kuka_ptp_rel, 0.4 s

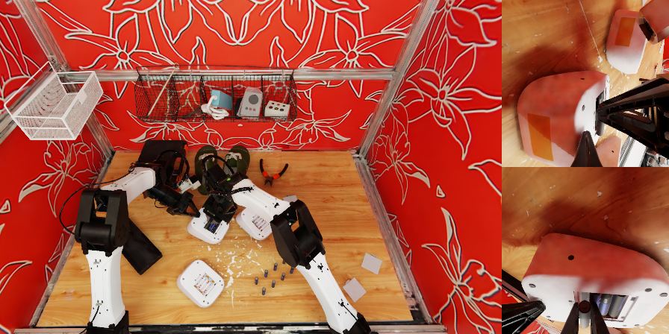R joints 42 139 119 -52 -20 68, 371 92 54, 0 44 -90, -40 -82 -41, 9. L joints -6 127 96 -65 45 18, 386 144 67, -14 -70 -70, -30 -64 71, 0. Camera -110 -45 873, 67 0 -75, 0 -100 0

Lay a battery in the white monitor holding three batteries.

R: PTP_REL {A1 0.00, A2 0.04, A3 0.20, A4 -0.16, A5 0.02, A6 0.00}
R: GRIP(0.0)
